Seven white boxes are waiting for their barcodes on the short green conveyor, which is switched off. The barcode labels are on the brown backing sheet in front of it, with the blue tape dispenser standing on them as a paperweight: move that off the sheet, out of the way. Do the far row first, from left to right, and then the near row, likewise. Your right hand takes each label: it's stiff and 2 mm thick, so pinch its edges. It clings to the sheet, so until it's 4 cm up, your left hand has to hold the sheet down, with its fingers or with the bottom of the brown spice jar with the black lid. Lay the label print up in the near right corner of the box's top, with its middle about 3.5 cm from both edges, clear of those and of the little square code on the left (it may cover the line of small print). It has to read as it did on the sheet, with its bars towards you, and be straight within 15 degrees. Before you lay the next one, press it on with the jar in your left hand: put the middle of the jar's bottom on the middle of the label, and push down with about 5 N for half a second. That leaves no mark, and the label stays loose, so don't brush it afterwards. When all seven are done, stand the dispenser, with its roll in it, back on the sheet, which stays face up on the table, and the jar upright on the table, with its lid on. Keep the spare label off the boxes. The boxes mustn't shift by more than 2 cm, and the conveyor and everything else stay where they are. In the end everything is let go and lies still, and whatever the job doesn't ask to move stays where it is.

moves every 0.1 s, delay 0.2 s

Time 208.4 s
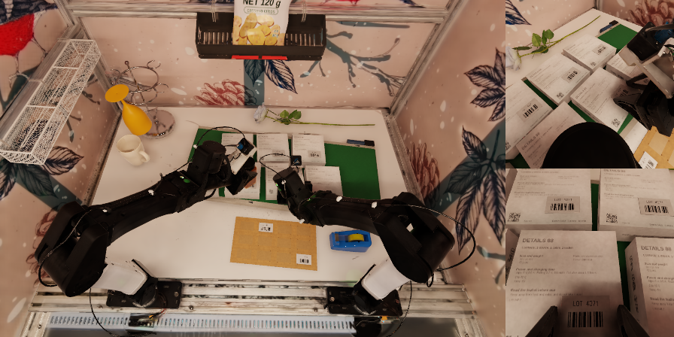C557 R533704367501569573600499500054 L500678363566554552561501421042

R497491504502500502500
R494484508505501504500
R492477511507501505500
R490471513509501506500
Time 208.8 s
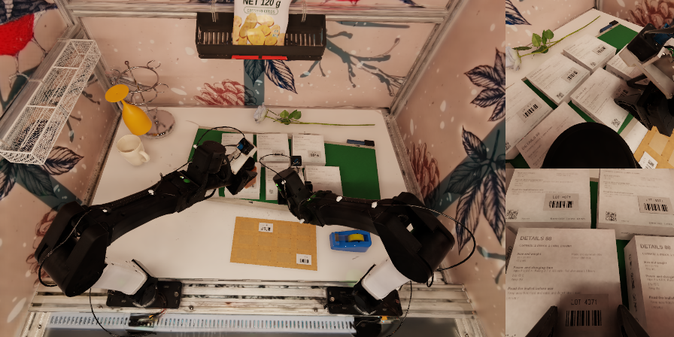C557 R533704367501569573600499500054 L500678363566554552561501421042

R493463503508501506500
R497456493506502505500
R501457478505502503500 L510501501
R504464467504503502500 L519501502
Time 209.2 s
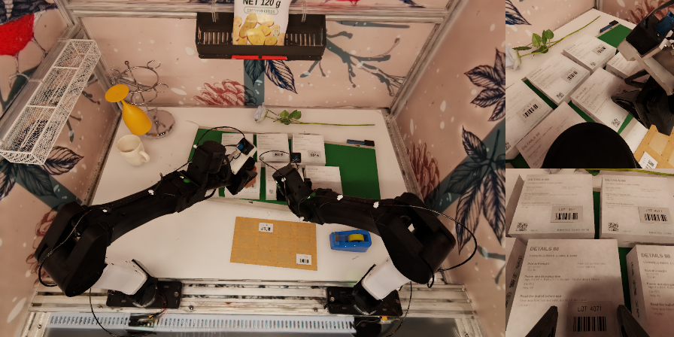C557 R532698368499567574600501500054 L500678363566554552561501421042

R507477459501503500500 L525502503
R513491455499505499500 L533501503
R517500452498506498500 L538500505
R519504451498506497500 L543498508502497498490
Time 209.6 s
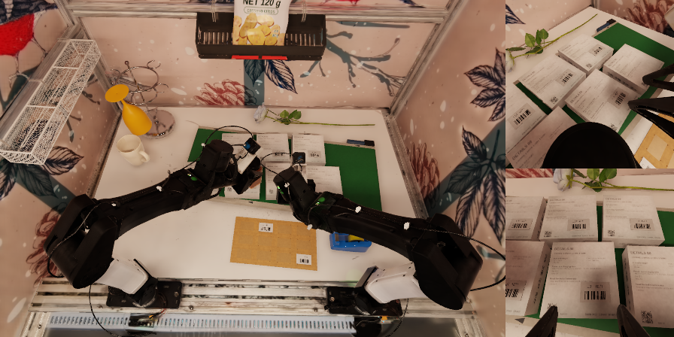C557 R530687357496564577600505501054 L507679363566556549559500420042

R516503466500506498500 L529497507502497498490
R517502468500506498500 L529497507502496498490
R518502465501507498500 L531498507502496498490
R517502456501506498500 L540499509502497498490
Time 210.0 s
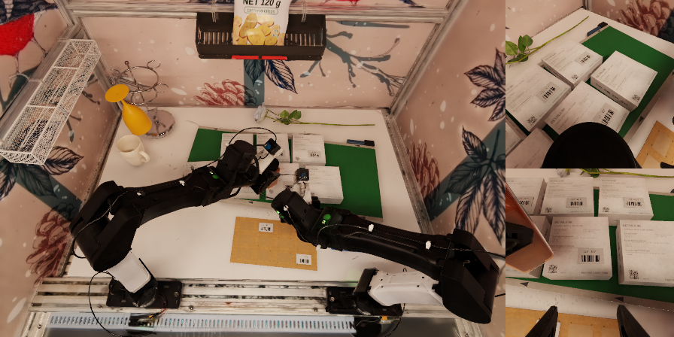C557 R532688345499566575600503500054 L519680364567556548558500419042

R517500468501506499500 L530500505502498498490
R520501469501507499500 L522503504502497499490
R521503467501507498500 L517505505502497499490
R520503458502506498500 L521506506502497499490
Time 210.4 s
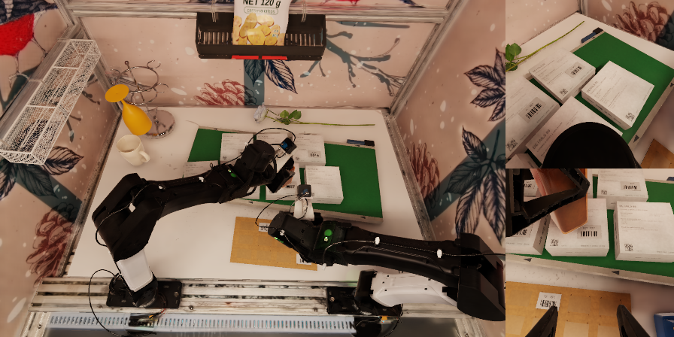C557 R533689334499567574600502499054 L529682365568556548558500418042

R519502470502506498500 L517504504502497498490
R522507475503508498500 L511507501502498499490
R522513475503509498500 L506509501502498498490
R519519469503507497500 L505512502502497498490
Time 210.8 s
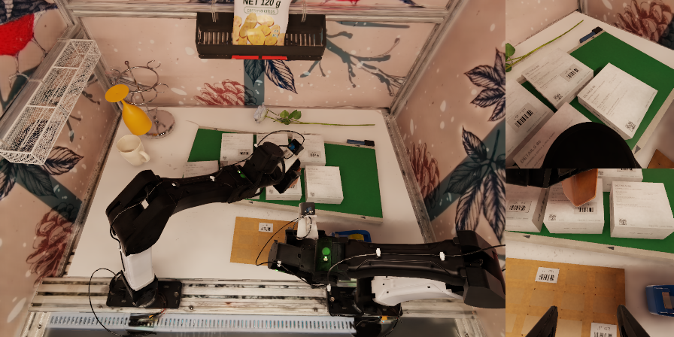C557 R535691322500569573600502498054 L534685366567556549559500419042

R518529475502506497500 L503515501501498499490
R518533486503507499500 L501517499
R515533492503507500500 L499517498
R508526494502505502500 L498516497
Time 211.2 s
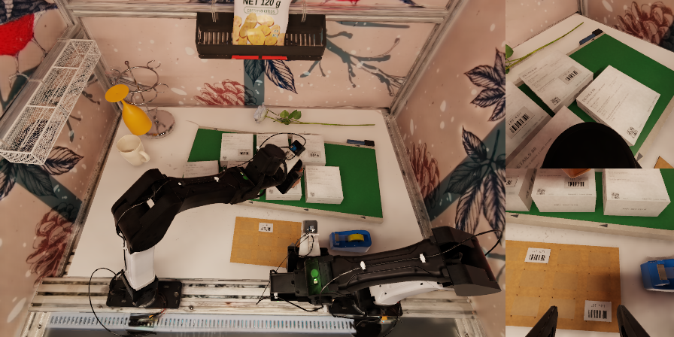C557 R538699312505569572600497496054 L536686368568554550559500419042

R502521495502503503500 L497516496
R502519497501503503500 L497515496
R503518498 L497513496
R504516498 L497513496
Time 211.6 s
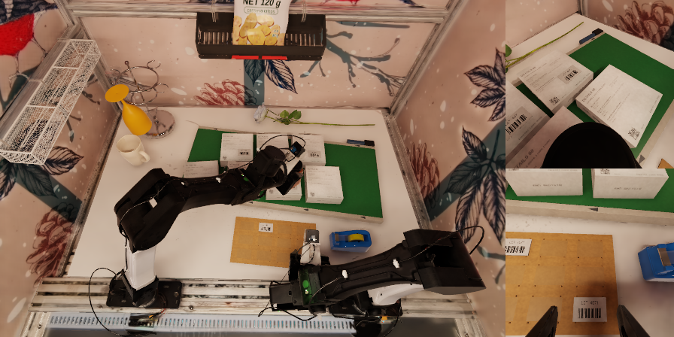C557 R539707311508568573600498492054 L536688368568553550559500419042

R503512498 L497513496
R504509498 L497514496
R504506499 L497514497
R506503499 L499510498
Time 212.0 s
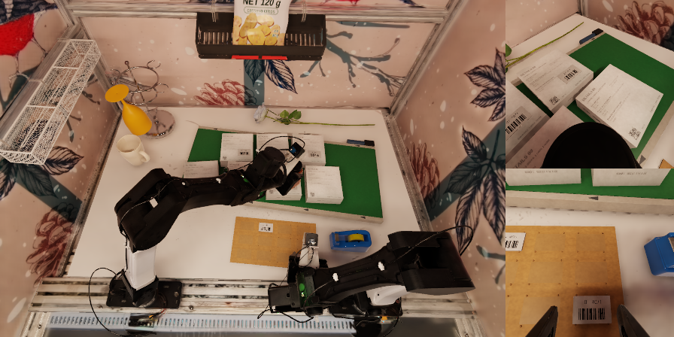C557 R539711311508568573600499490054 L536689367568553550560500420042

R506502499 L499507499
R507501500 L500506499
R508501500 L500507499
R508501500 L500508499
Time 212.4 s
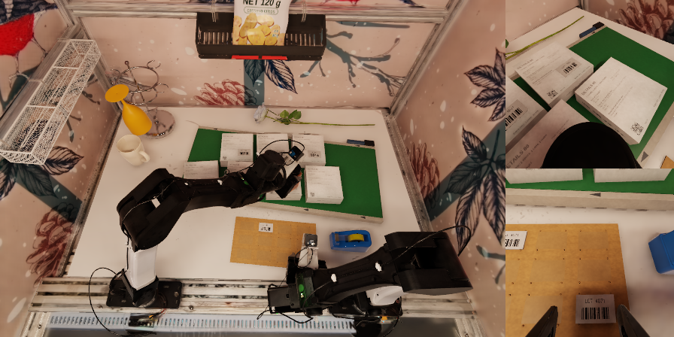C557 R538712311507569572600501490054 L535692367567554550560500420042

R507500500 L499507499
R504499500 L499506499
R504499500 L499506498
R503499501 L499506499
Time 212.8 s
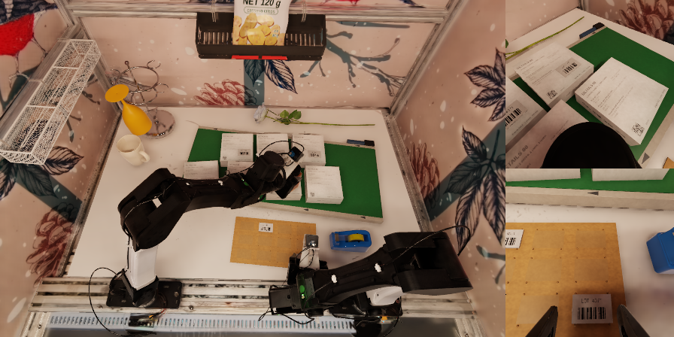C557 R540713310507568573600500490054 L535692367568553551560500420042

R503499501 L499506498
R501499501 L499506498
L499506498
L499505499
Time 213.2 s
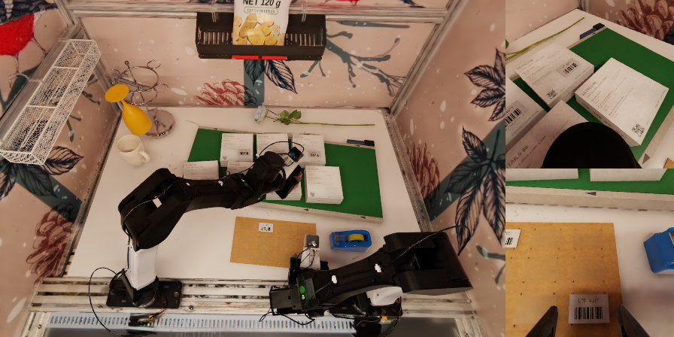C557 R540713310508568573600498490054 L535692367568553551560501420042

L499505499
L499505499
L499505499
L499505499
L499505499
L499505499
L499505499
L499505499
L499505499
R500507500 L499505499
R501514499 L498505499
R501518499 L499505499
R498518499 L499505499
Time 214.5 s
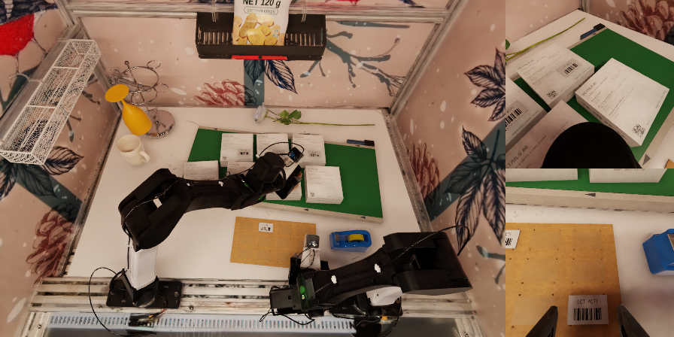C557 R541714311509567573599497490054 L536692367568553552560501420042

R494513499499499504500 L502490502502500498490
R493509499499499504500 L505477504504500495490
R494506499499499504500 L507466506506500493490
R495504499 L507466506506500492490
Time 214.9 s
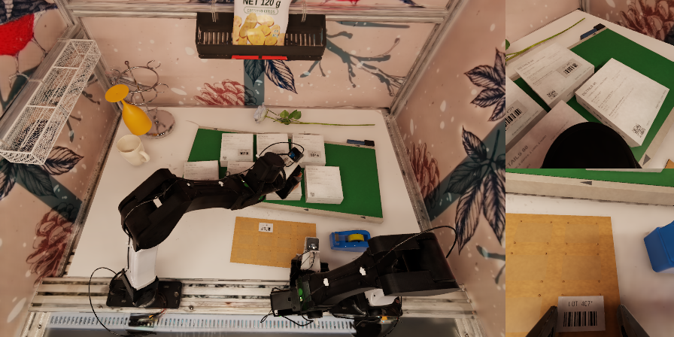C557 R542718311509567573599497490054 L536692367568553552560501420042

R497504499 L509458507508500491490
R498504499 L510451508509500489490
R498504499 L510447508510500488490
R499504499 L511443508510500487490
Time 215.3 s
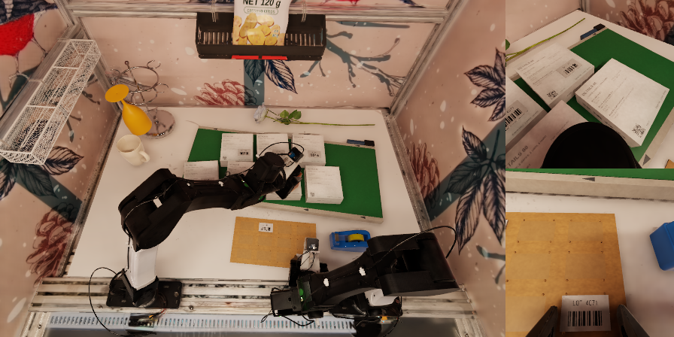C557 R541719310508568573600499490054 L536692367568552552560501420042

R499503500 L511440509511500487490
R499502500 L511438509511500487490
R499502499 L512436509511500486490
L512434509512500486490
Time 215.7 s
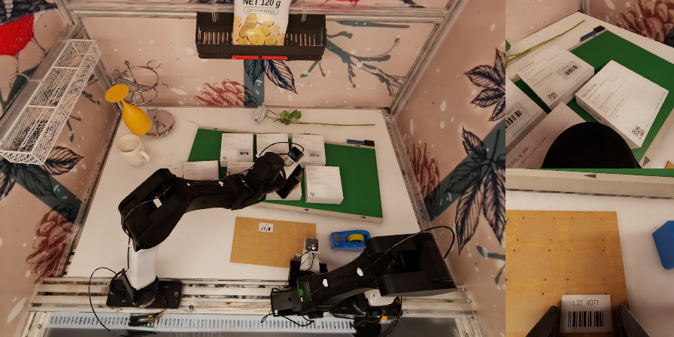C557 R541719310507568573600499491054 L536692368568552552560501420042

L511433508512500486490
R500501500 L510434508511500486490
R500501500 L509436508511500486490
R500501499 L508437508511500487490
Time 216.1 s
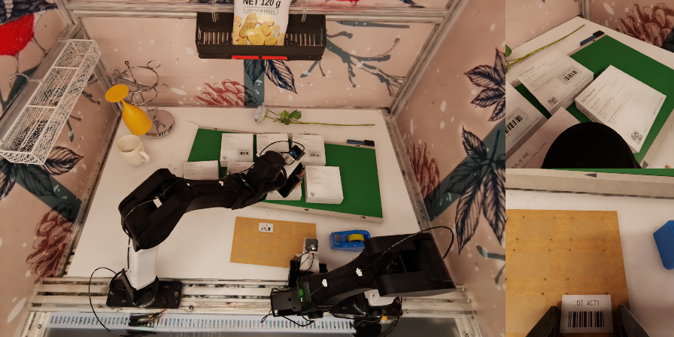C557 R541720310507568573600499491054 L537690368569550552560500420042

R500501499 L508437508511500487490
L508438508511500487490
L508438507511500487490
L506442506510500488490
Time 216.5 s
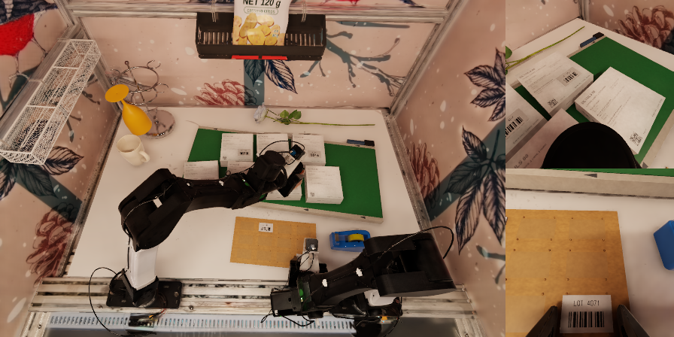C557 R541720311507568573600499491054 L537689368570549553560500420042

L504453504508500490490
L501472502505500494490
L500494501
L499510500498500503490
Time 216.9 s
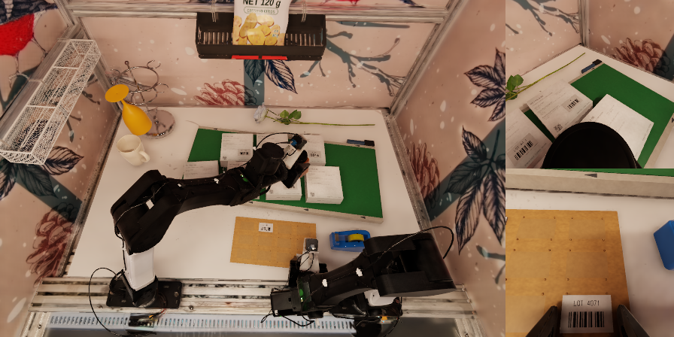C557 R541720311507568573600499491054 L540672370575534557561500420042

L498514500498500504490
L498513500498500504490
L499513499498500503490
L499512499498500503490
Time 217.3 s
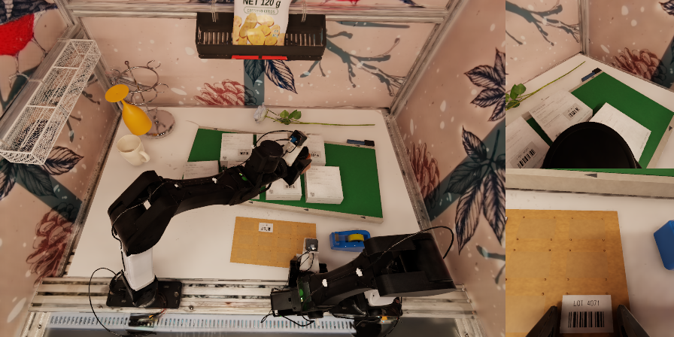C557 R541720311507568573600499491054 L540671370575533557561500420042

L499511500498500503490
L499510500
L500508500
L500506500
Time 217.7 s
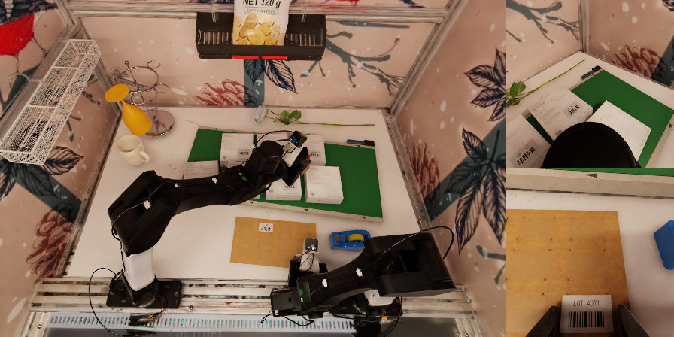C557 R541720311507568573600499491054 L540672370574535557561500420042

L500505501
L500504501
L501502500
hold
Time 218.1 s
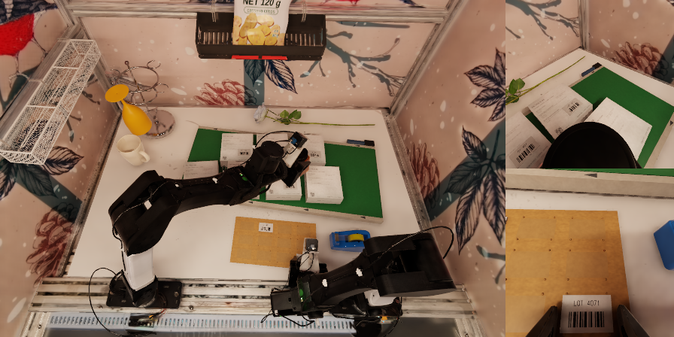C557 R541720311507568573600499491054 L539674370574536556560501420042

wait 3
L490501491500503501490
L481502482499506502490
L471504471498509503490
L466495465499511502490
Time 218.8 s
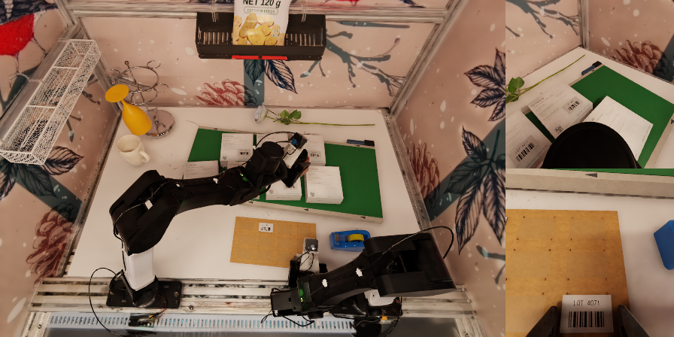C557 R541720310507568573600499491054 L538677369574539555559501420042

L466484464500512501490
L478481474501510499490
L479488472500511500490
L475498469499512502490
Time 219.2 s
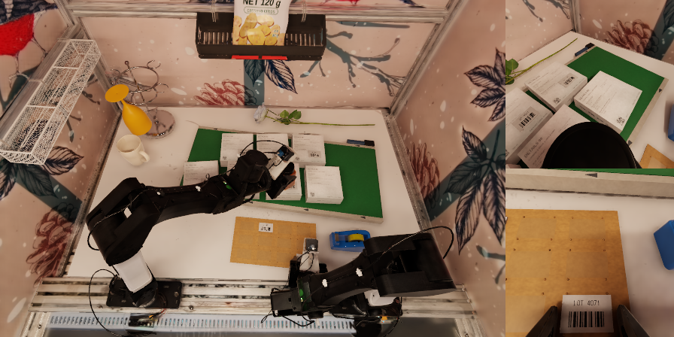C557 R541720310507568573600499491054 L528677360576543548552502415042

L466505462497514504490
L475500470498511503490
L476496469498511502490
L475498466498512502490
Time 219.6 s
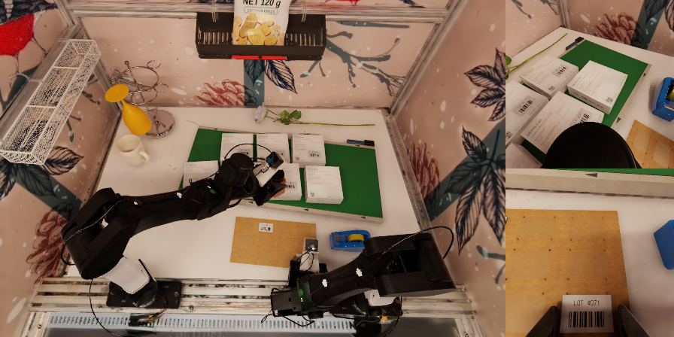C557 R541720310507568573600499491054 L519678352579547540545502410042

L467504460497513503490
L475504469497510503490
L476506468497511503490
L474509466497513504490
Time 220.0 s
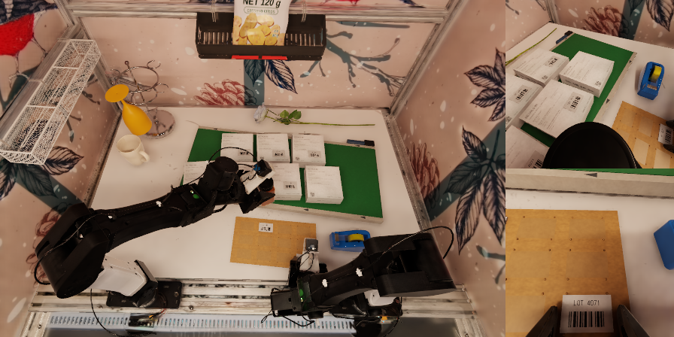C557 R541720310507568573600499491054 L512677344581549533537502407042

L466514460496514505490
L471523464496512504490
L479534468496511502490
L485544473496509502490
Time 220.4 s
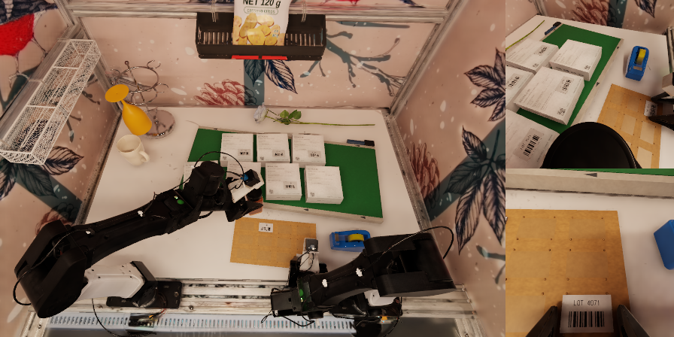C557 R541720310507568573600499491054 L503680337581552526529503404042

L491545481497507501490
L498536490500505498490
L502527495501504496490
L503520497502503495490
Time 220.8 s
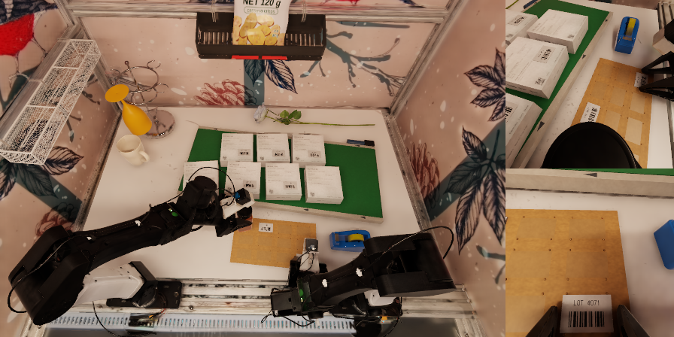C557 R541720310507568573600499491054 L499696331579558519524499403042

L504514498502503494490
L504510498502503494490
L503509497502503495490
L501507495501503496490
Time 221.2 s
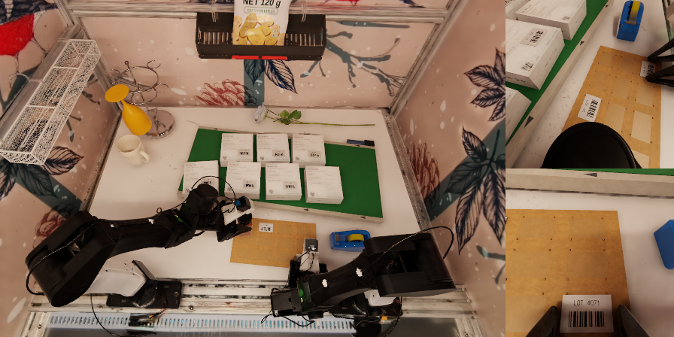C557 R541720310507568573600499491054 L499703331580558519523499403042

L501504495501503496490
L500503494500502497490
L500504494499502497490
L499505493499502498490
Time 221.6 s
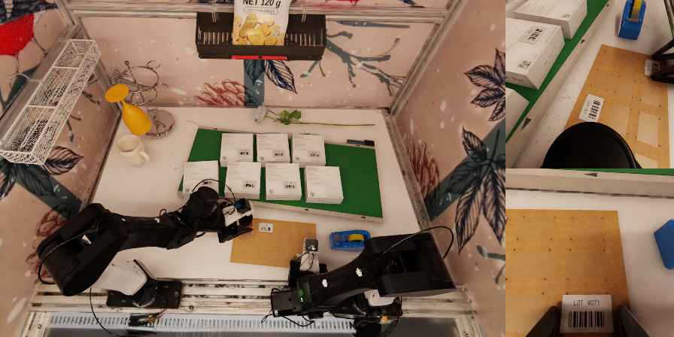C557 R541720310507568573600499491054 L500705332581556520523501403042

L498507492498502499490
L498507492498502499490
L498508492498502499490
L498508492498502499490
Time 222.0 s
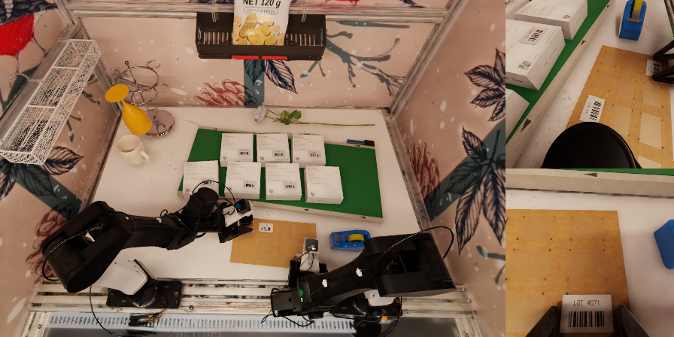C557 R541720310507568573600499491054 L500706332581555520523502403042

L498508492498502499490
L498506492498502499490
L498504493498502499490
L498504492498502499490
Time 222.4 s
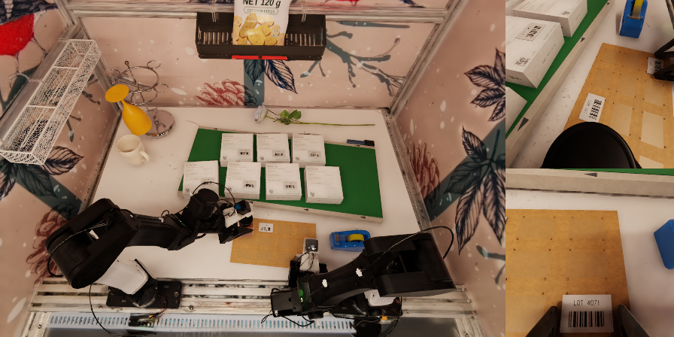C557 R541720310507568573600499491054 L500707332581555520523502403042

L497504492497502499490
L497505492497502499490
L497505491497502499490
L498504492497502500490
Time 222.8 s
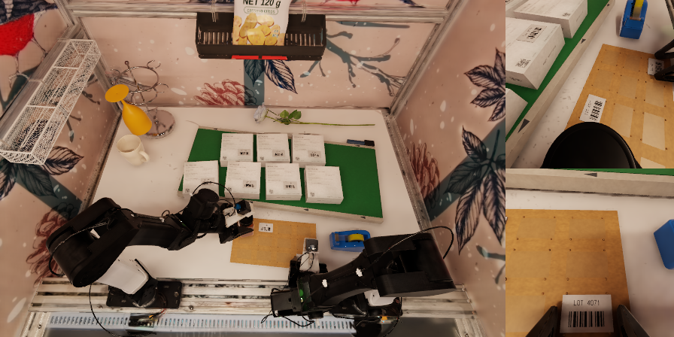C557 R541720310507568573600499491054 L500707332582554520523502403042

L498504493497502500490
L498504494497502501490
L498504495
L498504496
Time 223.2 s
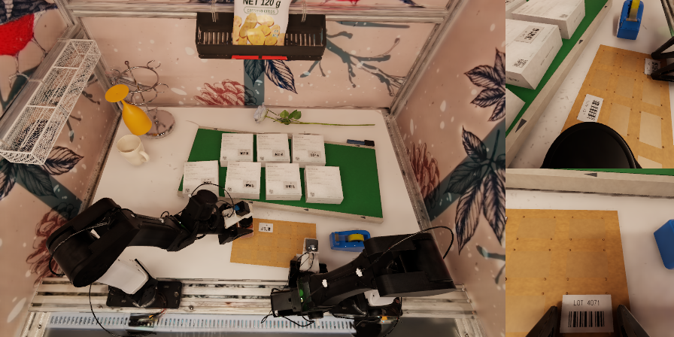C557 R541720310507568573600499491054 L500707331583553519521501402042

L498504497
L499504497
L498504497
L498504497
L498504498
L499504497
L499503498
L498503498
L498503499
L498504498
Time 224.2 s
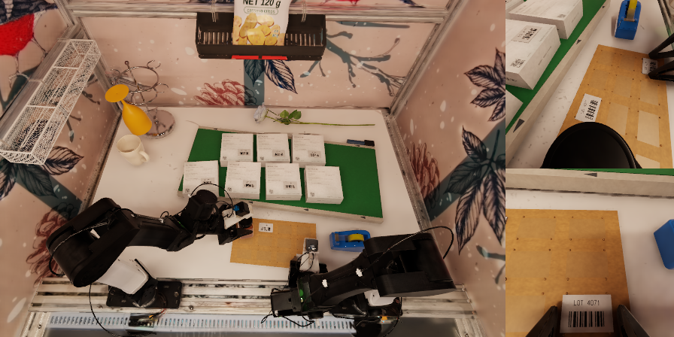C557 R541720310507568573600499491054 L500707331583553518521501402042

L499503498
L499503498
L499502499
L499502500
R500501500500501499482 L499502500
R500501500500501499482 L499502499
R502500500500500498490 L499502499
R502500501500500499493 L499502500
